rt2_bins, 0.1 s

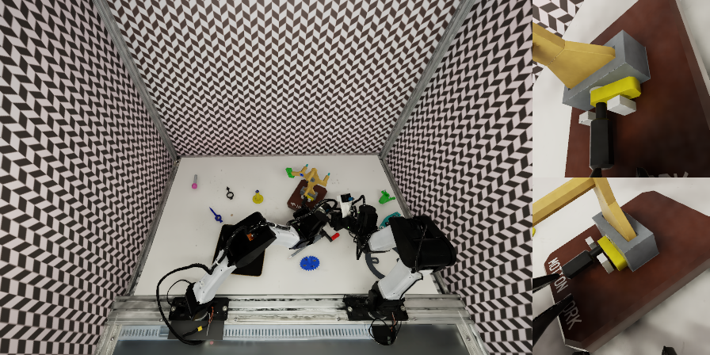R 355 -197 53, 72 57 -39, 48 -82 -32, 40. L 379 -102 41, 90 -13 -42, -41 -59 -70, 19. Camera -120 56 881, 63 1 -78, 0 -100 -2

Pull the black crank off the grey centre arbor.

0 128 128 128 128 128 128 142 126 128 129 126 129 127 202
